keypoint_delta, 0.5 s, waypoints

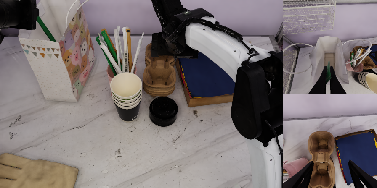R 96 571 607, 4 81 58, 100 0 -6, 85. L -272 394 561, 16 55 82, 98 0 -19, 5. Camera 722, -1 79 61, 100 1 0

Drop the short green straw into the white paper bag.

R486506506504508487496508489 L500500500495500501504500499
